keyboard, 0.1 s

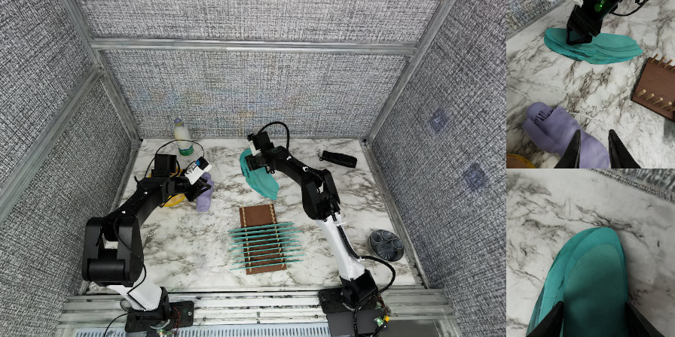R 28 867 714, -28 79 54, 89 1 46, 60. L -156 760 509, 62 63 47, 61 -1 -80, 25. Camera 896, 2 79 61, 100 -3 0

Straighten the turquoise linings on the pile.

R> x6
